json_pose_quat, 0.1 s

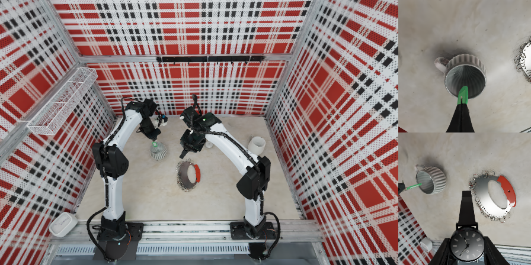R 313 -8 231, 17 36 -92, -37 -84 -39, 40. L 427 185 158, 9 -9 -99, -65 -76 1, 1. Camera -127 -66 875, 64 0 -77, 0 -100 -1
{"right": {"position": [0.313, -0.008, 0.231], "rotation": [0.196, -0.958, 0.202, -0.049], "gripper": 0.040}, "left": {"position": [0.427, 0.185, 0.158], "rotation": [0.026, 0.936, -0.346, 0.055], "gripper": 0.001}}

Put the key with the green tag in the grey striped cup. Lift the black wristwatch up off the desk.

{"right": {"rotation": [0.195, -0.959, 0.202, -0.048], "gripper": 0.033}, "left": {"position": [0.427, 0.185, 0.159], "rotation": [0.028, 0.935, -0.347, 0.063], "gripper": 0.000}}
